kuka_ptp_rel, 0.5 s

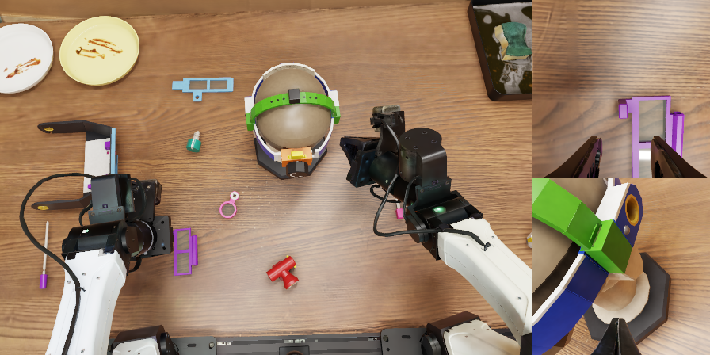R joints 15 76 34 9 -18 20, 353 -100 144, 70 52 -50, 31 -84 -45, 0. L joints 7 66 35 -44 7 3, 218 252 66, 26 -10 -96, 2 -99 11, 31. Camera 36 34 888, 33 1 -94, -3 -100 -3

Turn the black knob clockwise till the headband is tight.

R: PTP_REL {A1 2.55, A2 5.48, A3 0.77, A4 6.40, A5 4.14, A6 2.78}
L: GRIP(32.2)
